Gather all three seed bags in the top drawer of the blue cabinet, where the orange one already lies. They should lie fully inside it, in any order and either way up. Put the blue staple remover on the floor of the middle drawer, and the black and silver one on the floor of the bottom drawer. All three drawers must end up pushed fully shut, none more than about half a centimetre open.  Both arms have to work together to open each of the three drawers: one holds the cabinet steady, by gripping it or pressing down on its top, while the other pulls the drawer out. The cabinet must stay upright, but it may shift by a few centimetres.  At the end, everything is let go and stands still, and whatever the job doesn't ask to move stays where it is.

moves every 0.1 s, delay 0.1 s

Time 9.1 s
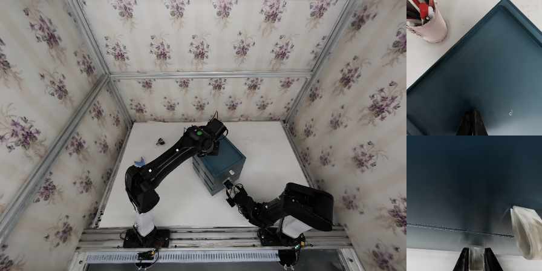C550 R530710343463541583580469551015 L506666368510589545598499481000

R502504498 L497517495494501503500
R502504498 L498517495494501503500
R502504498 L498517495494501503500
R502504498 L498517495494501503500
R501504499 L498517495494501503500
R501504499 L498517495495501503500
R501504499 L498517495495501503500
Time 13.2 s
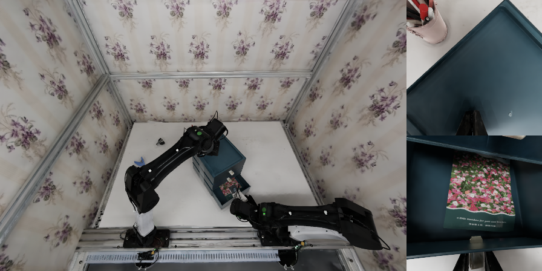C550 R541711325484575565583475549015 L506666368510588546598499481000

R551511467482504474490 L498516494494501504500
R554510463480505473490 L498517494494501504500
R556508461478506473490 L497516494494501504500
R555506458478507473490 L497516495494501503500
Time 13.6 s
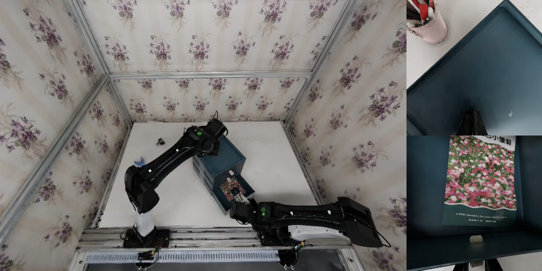C550 R545712317494584554583474550015 L506666368510588546598499481000

R554504457477508474490 L497516495494501503500
R546503462482506478490 L498516494494501503500
R536502469486504483490 L498516494494501504500
R530504475488502486490 L498517493494501503500
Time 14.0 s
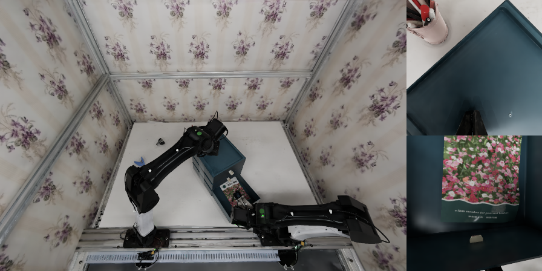C550 R550711309503590543583474549014 L506666368510588546598499481000

R524504480489500488490 L498517493494501503500
R523505483490499488490 L498517493494501503500
R523505484490499488490 L498517493493501503500
R523505484490499488518 L498517493493501503500
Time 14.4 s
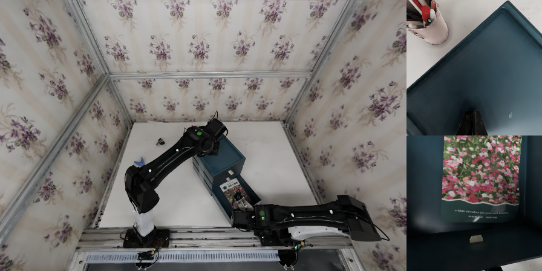C550 R550711308503590543583474549014 L506666368509588547598499482000

R523505485490499488518 L498517493493501503500
R521504487491499489514 L498516493494501503500
R504500496497498498500 L498516494494501503500
R493499501500497503500 L498516494494501503500
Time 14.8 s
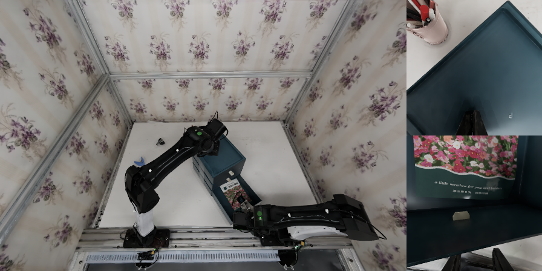C550 R558713303518593532580467551031 L506666368510588546598499481000

R489499504502497505500 L498516494494501503500
R494495503501497503500 L498516494494501503500
R500492502500498500500 L498516494494501503500
R500486500 L498516494494501503500
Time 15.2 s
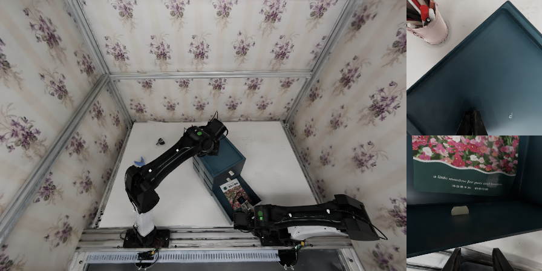C550 R558713303518593531579467552031 L506666368510588546598499481000

R499480499 L498516494494501503500
R495476499499499501500 L498516494494501503500
R494475498 L498516494494501503500
R490474497498498505500 L498516494494501503500
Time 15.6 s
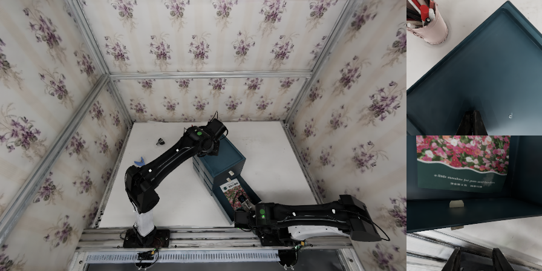C550 R558708302518593531579468552031 L506666368510588546598499481000

R486472497497497507500 L498516494494501503500
R474471502497496512500 L498516494494501503500
R465471507498495516500 L498516494494501503500
R471479510499497512500 L498516494494501503500
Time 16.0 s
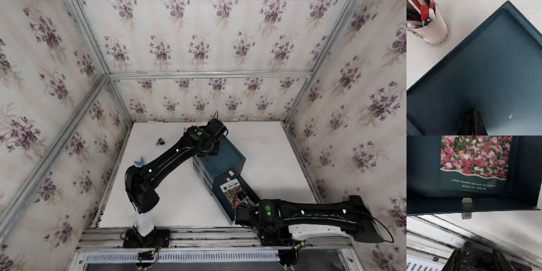C550 R554700302510595528580476554031 L506666368510588546598499481000

R478486510500499509500 L498516494494501503500
R483491509501500507500 L498516494494501503500
R485493508501501506500 L499516494494501503500
R486494506502500505500 L498516494494501503500
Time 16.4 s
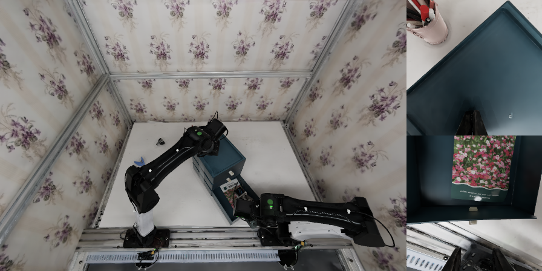C550 R551697304505596527582481554031 L506666368510588546598499481000

R486494505502500505500 L498516494494501503500
R487495504502499504500 L498516494494501503500
R487495504502499504500 L499516494494501503500
R487495504502499505500 L498516494494501503500
